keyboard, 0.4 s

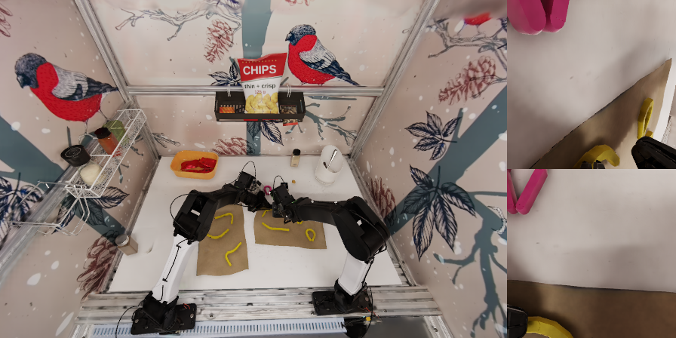R 147 823 501, 1 83 56, 100 -1 -1, 0. L 91 838 519, 82 58 -1, 58 -82 -3, 0. Camera 858, 1 74 67, 100 -2 0

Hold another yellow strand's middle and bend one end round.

R> d1 f8
